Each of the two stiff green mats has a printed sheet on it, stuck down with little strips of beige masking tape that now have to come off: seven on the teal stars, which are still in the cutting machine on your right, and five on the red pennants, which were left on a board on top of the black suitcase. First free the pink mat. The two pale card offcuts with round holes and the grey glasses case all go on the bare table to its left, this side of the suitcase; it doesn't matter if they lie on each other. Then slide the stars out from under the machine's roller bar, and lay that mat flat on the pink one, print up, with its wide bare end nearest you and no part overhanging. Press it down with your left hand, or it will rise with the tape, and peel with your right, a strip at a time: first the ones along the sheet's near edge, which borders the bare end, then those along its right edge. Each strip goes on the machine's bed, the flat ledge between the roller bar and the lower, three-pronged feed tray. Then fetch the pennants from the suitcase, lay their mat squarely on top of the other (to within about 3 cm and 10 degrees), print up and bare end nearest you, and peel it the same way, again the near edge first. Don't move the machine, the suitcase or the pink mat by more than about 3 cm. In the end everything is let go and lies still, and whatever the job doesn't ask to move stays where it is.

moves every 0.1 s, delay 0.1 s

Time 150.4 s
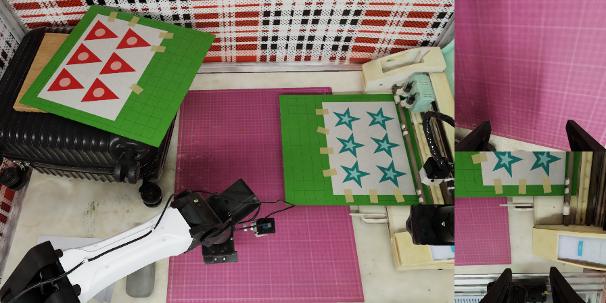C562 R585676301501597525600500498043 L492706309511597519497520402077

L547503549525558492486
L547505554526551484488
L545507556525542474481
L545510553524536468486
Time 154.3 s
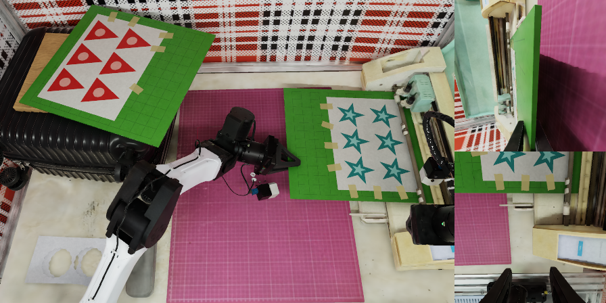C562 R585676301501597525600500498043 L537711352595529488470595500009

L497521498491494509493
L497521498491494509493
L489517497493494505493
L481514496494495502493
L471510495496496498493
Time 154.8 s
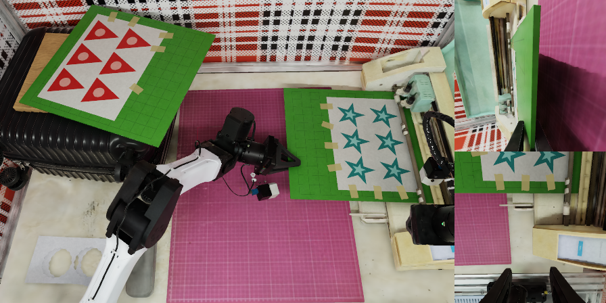C562 R585676301501597525600500498043 L536712351595528489472596500008

L464504494497498495493
L459500496499499492493
L457496498501500490493
L462488494501499488494
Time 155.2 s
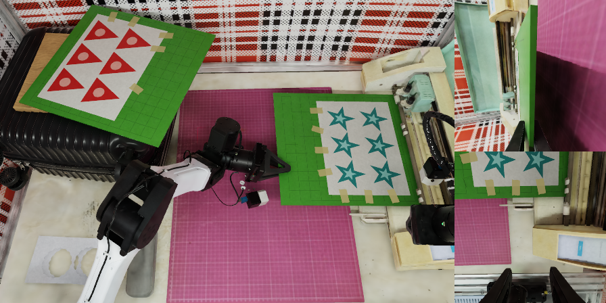C562 R585676301501597525600500498043 L527712348597521489479598500006

L468480490501497486495
L475471486501495484496
L481463486501494482496
L485461490501494484497
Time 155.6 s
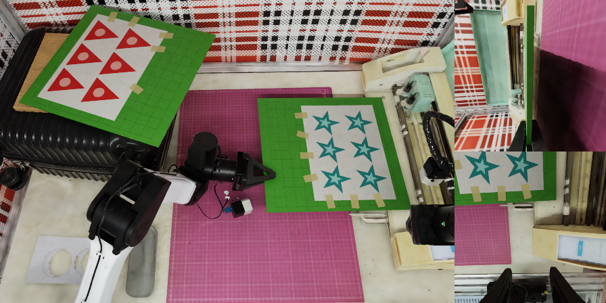C562 R585676301501597525600500498043 L520711342599510493490599498003

L489459494502495485498
L492463500505496488498
L495466503507497491498
L497469505509498492498
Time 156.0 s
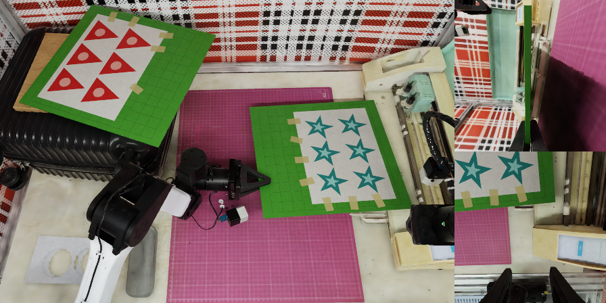C562 R585676301501597525600500498043 L518708340600503496496599491003

L497471506510498493498
L497472506511498493498
L497473505512498494498
L497474505512498494498
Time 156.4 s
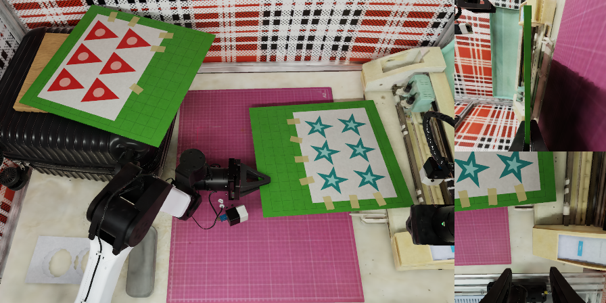C562 R585676301501597525600500498043 L518707340600502497498599488003

L498475505512499494498
L499477503512500495498
L501482499510502496498
L502488497508502497498
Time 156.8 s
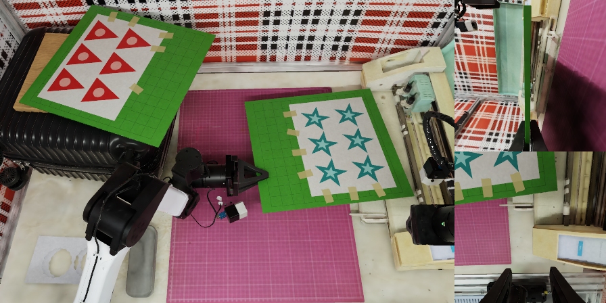C562 R585676301501597525600500498043 L516704342600499500501600493003

L502494497505502498498
L502498497503502499498
L501500498
hold
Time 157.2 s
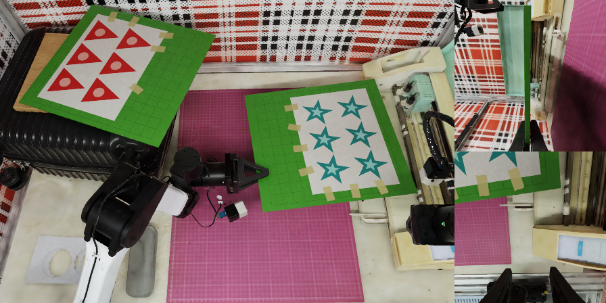C562 R585676301501597525600500498043 L516701342600497500503600499003

L501502499
L501502499
L500503500
L500503500
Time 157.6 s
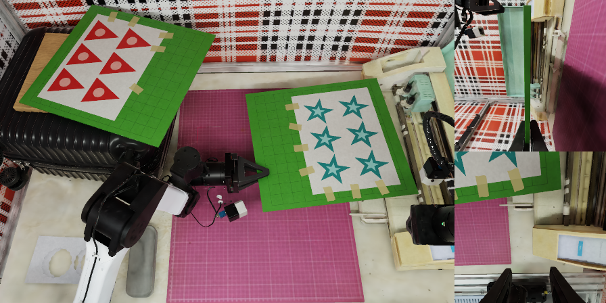C562 R585676301501597525600500498043 L517700342600497499503600500003

L500503500
L500504500
L500503500
L500503500
L500503500
L500503500
L500502491498494502498
L500501481498489503498
L499498460497478505498
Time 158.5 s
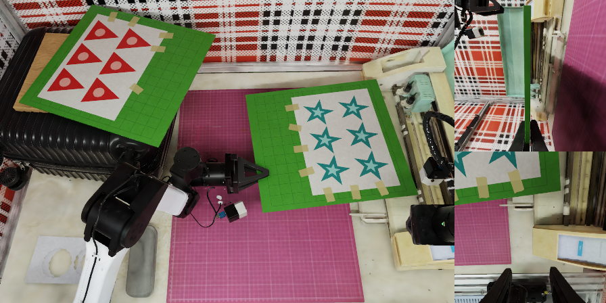C562 R585676301501597525600500498043 L516702340600498500502600498003

L500487447500469505498
L500479444503462505498
L498475452506457504498
L496478469507453503498
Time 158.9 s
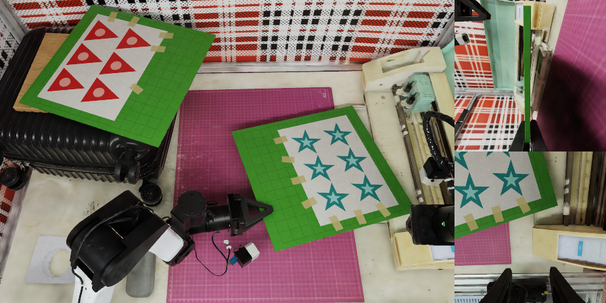C562 R585676301501597525600500498043 L518703317597510521492599491003

L492482481505450503498
L492487492504448502498
L491491497501445502498
L493497504500444501498
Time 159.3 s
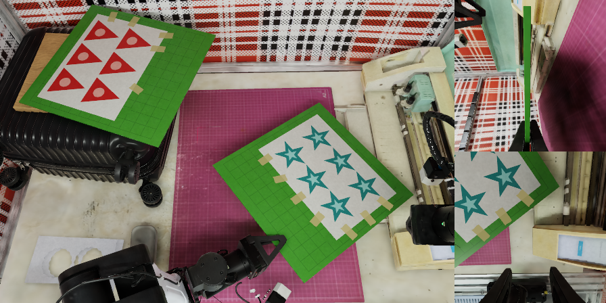C562 R585676301501597525600500498043 L523699301584513553489599493003

L495498509499442501498
L495503511499443501498
L492514508497444504498
L486520505497453506498
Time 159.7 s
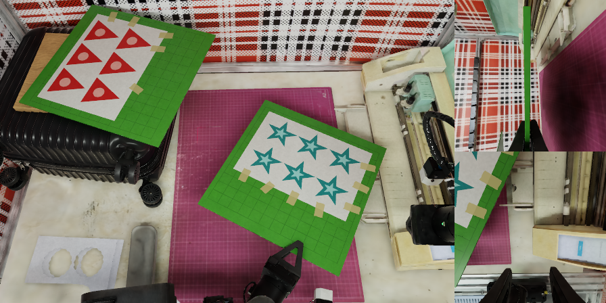C562 R585676301501597525600500498043 L531695299552512585496599489003

L482522503498462507498
L477524502498472509498
L478525501498478509498
L480526499497484509498
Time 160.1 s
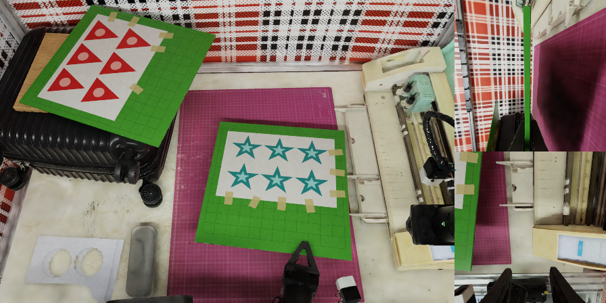C562 R585676301501597525600500498043 L533697300522518596501598482003

L482527497496488509498
L482535496492491509498
L483541496488493509498
L484545497486495509498
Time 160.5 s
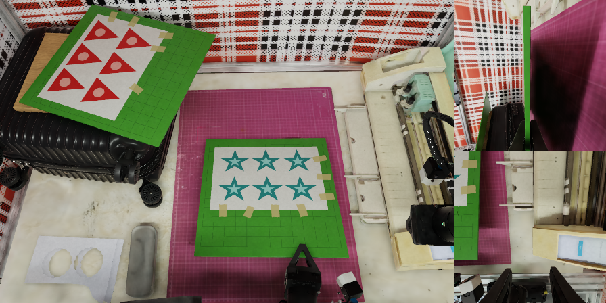C562 R585676301501597525600500498043 L532703299512526596500597474003

L486549497484497507498
L486555496482499507498
L488560494479500507498
L489556494480501507520
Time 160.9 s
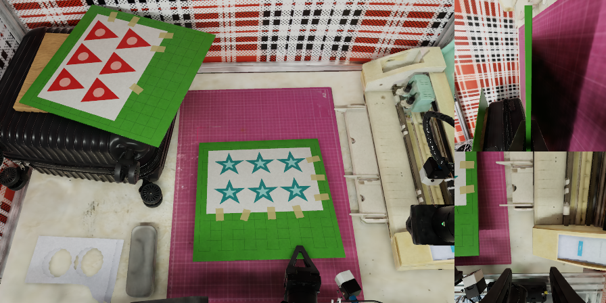C562 R585676301501597525600500498043 L531706299507528596500596472003

L490553494480501506520
L489547495484501507514
L488526498493500506500
L488515500497499505500
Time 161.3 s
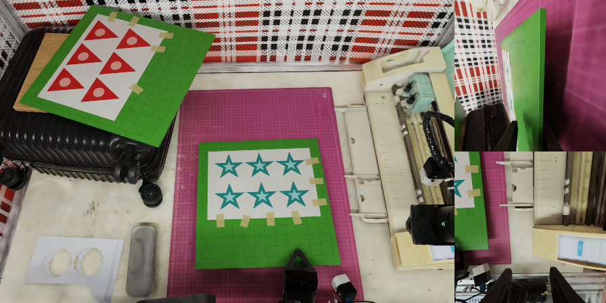C562 R585676301501597525600500498043 L532717298509545589497589455022

L488512501499499505500
L489509503495499505506
L491506504490499505506
L495502505479499505518
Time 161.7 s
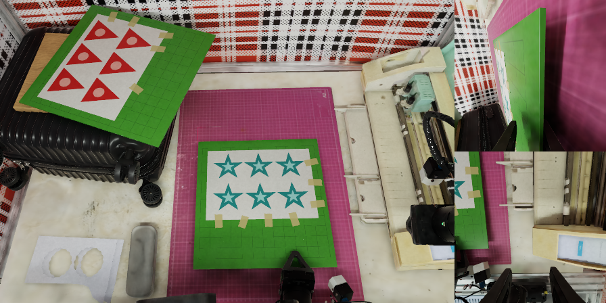C562 R585676301501597525600500498043 L530720298508549587495587451026

L500495505471500504514
L502492498467500503514
L499496488465501503507
L497496475470503503500
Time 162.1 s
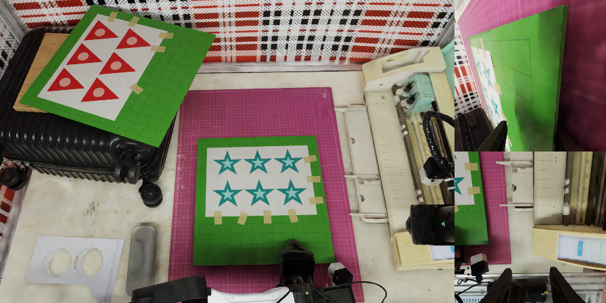C562 R585676301501597525600500498043 L530721301503568573495573432045

L496497467475503503500
L494486466479504502496
L493475470482505502500
L477476484490515500486
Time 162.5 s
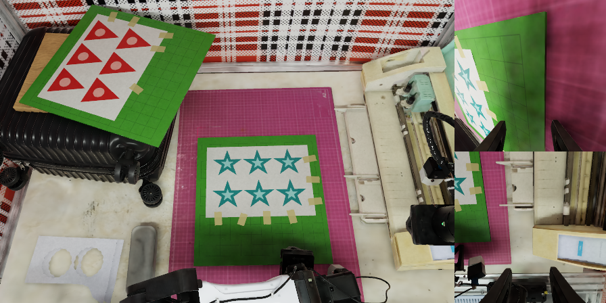C562 R585676301501597525600500498043 L528721296501584555493555417045

L464477500498526496488
L447486513505537494479
L449490526510545491485
L465491530512547487483
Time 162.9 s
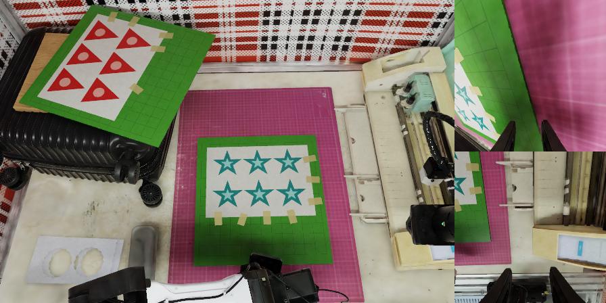C562 R585676301501597525600500498043 L507720293507588547473547416022

L478488528514548484490
L498483521513542484493
L508481515512536485500
L519481508510526489500
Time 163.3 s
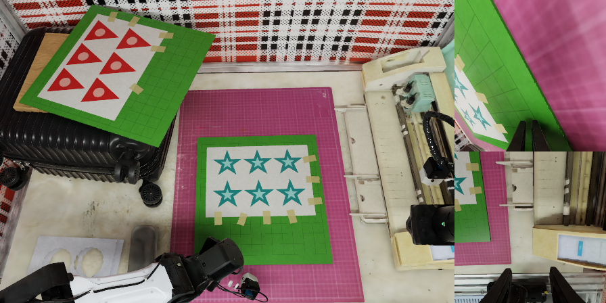C562 R585676301501597525600500498043 L489723302529584546450554432005

L521482503508518491500
L520483501506512492500
L515485501505508494500
L512487500504506494500
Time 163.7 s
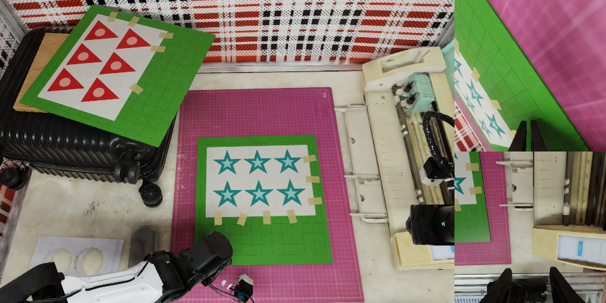C562 R585676301501597525600500498043 L492721303540581544443559443004

L510488500503505495500
L508490501503503495500
L505493500502502497500
L502497500
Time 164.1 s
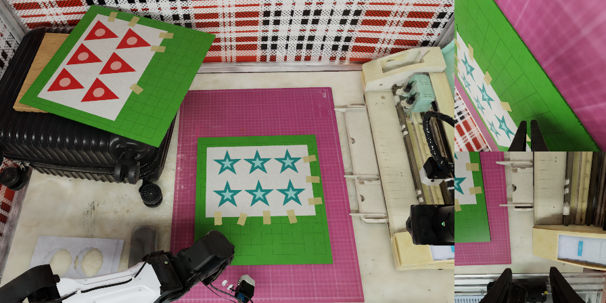C562 R585676301501597525600500498043 L494718303545577545444563447004

hold
hold
hold
R490503504 L498506501
R479506508 L497511503
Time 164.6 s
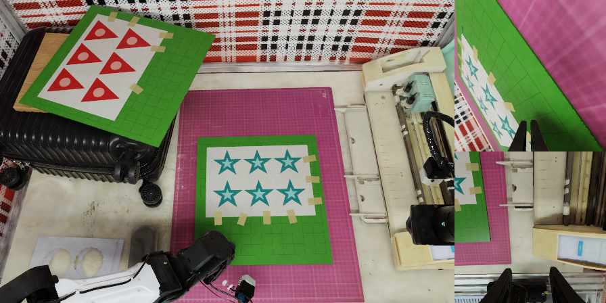C562 R586676301501597525600499498043 L494718303545577545444564448004

R457513517 L496515502
R443519525 L495518500
R435524532500506500500 L495519498
R434526536501509500500 L496518498
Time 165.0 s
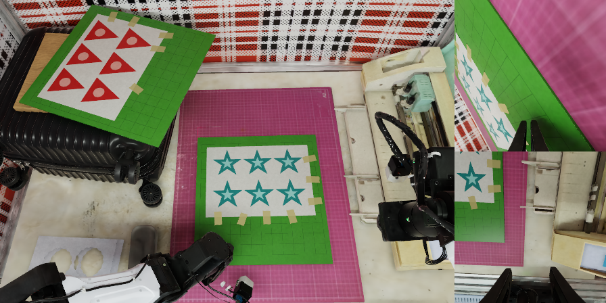C562 R567680306499597522600500507043 L492722302545577545443564448004

R438534537500509499500 L498513500
R440540536499506499500 L500508501
R447552534495501499500 L499507500
R452559532492496500500 L498507499
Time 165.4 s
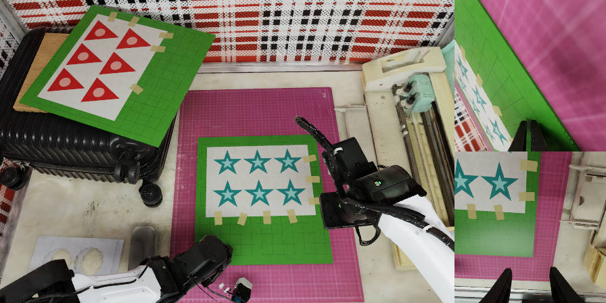C562 R548692312501599515600498508043 L493723303547576545444565448004

R458558529491493500500 L498507499
R460553526491491502500 L497507499
R466538521494491503500 L497507499
R472527515496492504500 L496507498498499503500
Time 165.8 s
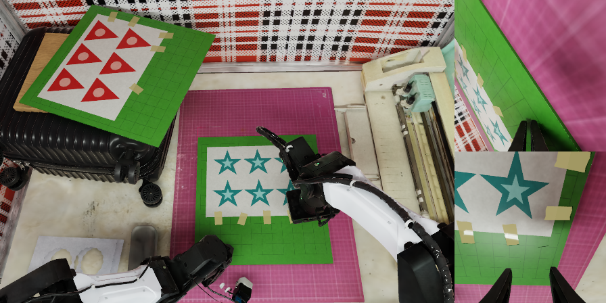C562 R536714320505600500599495515043 L493723303547575546445566449003

R482513509499494504500 L496507498498499503500
R488505506500496503500 L495507498498499503500
R491502504501497502500 L495506498498499503500
R493501503500498502500 L495506498498499503500
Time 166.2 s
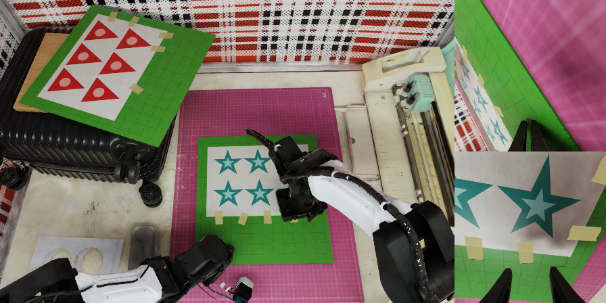C562 R534717322503600500598497518043 L493723303548575546445566449003

R493502502 L495506498498499503500
R494502502 L495506498498499503500
R495502501 L495506498498499503500
R496501501 L495506498498499503500
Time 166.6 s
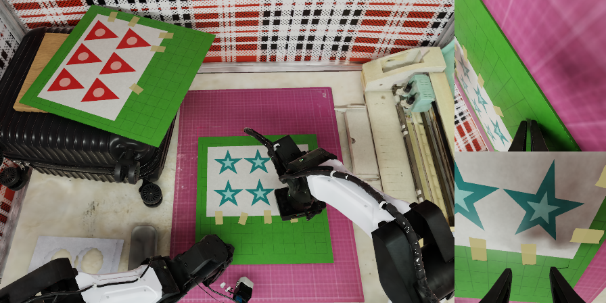C562 R532717322502600500598498519043 L493723303548575546445566449003

R498500500 L495506498498499503500
L495506498498499503500
L495506498498499503500
L495506497498499503500
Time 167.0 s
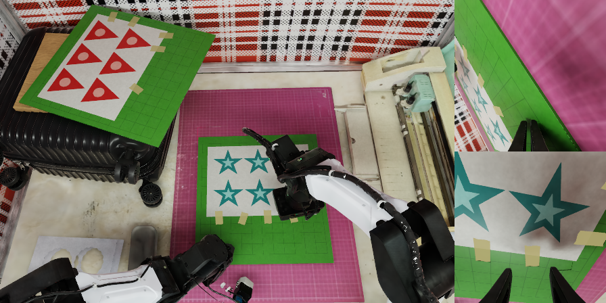C562 R532717323501600500598499520043 L493723303548575546445566449003

R502508499 L495506497498499503500
R503515498 L495506498498499503500
R503519497 L494506498498499503500
R505521494 L494506498498499503500
R504519494 L495506497498499503500
R504517496 L495506498498499503500
